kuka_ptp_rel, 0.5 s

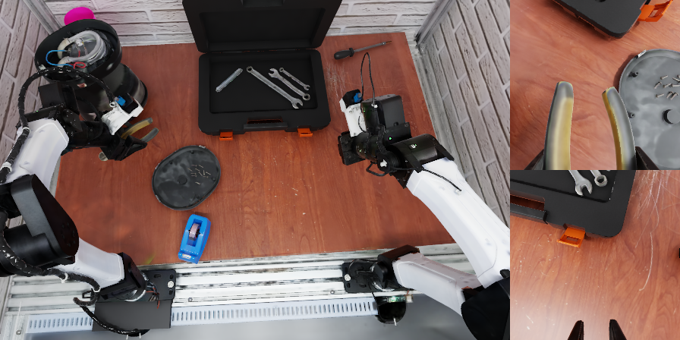R joints 16 70 53 -39 0 0, 306 -217 165, 53 16 -83, 28 -96 0, 18. L joints 17 97 67 -46 36 65, 358 305 117, 34 -52 -78, -81 -59 4, 60. Camera -21 19 856, 35 -2 -94, -4 -100 1

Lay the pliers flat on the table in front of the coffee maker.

R: GRIP(19.1)
L: PTP_REL {A1 7.88, A2 13.65, A3 3.77, A4 4.87, A5 -0.02, A6 7.83}
L: GRIP(19.0)
